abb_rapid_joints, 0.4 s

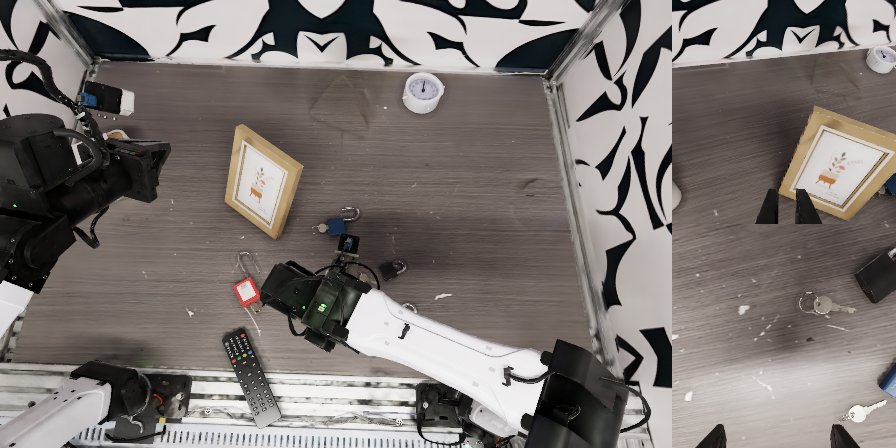R joints 64 94 67 -61 14 74, 164 -58 88, 24 -6 -97, -18 -98 2, 61. L joints -8 67 62 -27 9 -2, 357 220 266, 78 -30 -56, -27 -95 13, 13. Camera 66 -47 777, 34 0 -94, 3 -100 1
T_ROB_R: MoveAbsJ [63.9,93.5,66.8,-61.0,13.8,74.1], vmax, fine, tool0;
T_ROB_R: g_MoveTo 60.5;
T_ROB_L: MoveAbsJ [-8.5,66.5,61.6,-27.4,9.1,-1.7], vmax, fine, tool0;
T_ROB_L: g_MoveTo 12.7;

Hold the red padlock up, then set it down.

T_ROB_R: MoveAbsJ [66.4,104.5,79.3,-58.2,11.2,58.2], vmax, fine, tool0;
T_ROB_R: g_MoveTo 61.7;
T_ROB_L: MoveAbsJ [-8.5,66.5,61.6,-27.4,9.1,-1.8], vmax, fine, tool0;
T_ROB_L: g_MoveTo 11.7;
